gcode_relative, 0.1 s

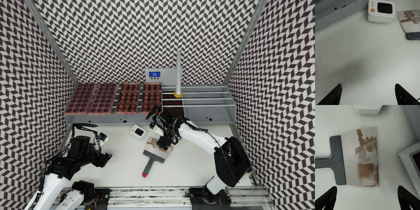R 261 -83 106, 15 26 -95, 87 -50 0, 87. L 183 236 135, 51 -28 -81, -49 -87 -1, 78. Camera -112 -53 879, 64 1 -77, -1 -100 -1

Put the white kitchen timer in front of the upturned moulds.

M2
